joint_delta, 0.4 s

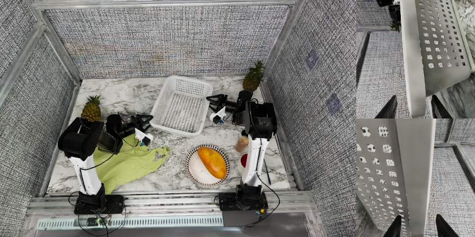R joints -7 130 64 54 -72 -101, 481 -200 103, 42 91 -9, 4 7 100, 45. L joints -13 112 32 67 44 99, 372 98 104, 52 -84 -16, -8 14 -99, 45. Camera -183 -37 961, 55 0 -84, -2 -100 -1

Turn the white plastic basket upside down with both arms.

R500500500496500500496 L501500501497501500496
